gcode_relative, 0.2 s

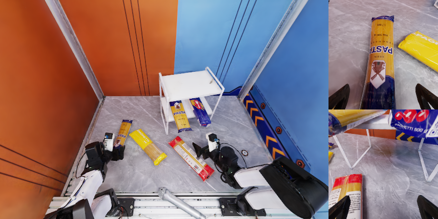R 300 -155 93, 86 43 -26, 44 -90 -3, 96. L 282 342 67, 78 -9 -61, -11 -99 0, 96. Camera -54 57 792, 65 0 -76, 0 -100 -1

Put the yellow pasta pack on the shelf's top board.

T1 G91 G1 X-10.8 Y26.0 Z-1.7 A-0.9 B1.5 C2.5 S96.9
T2 G91 G1 X-0.2 Y0.1 Z-0.3
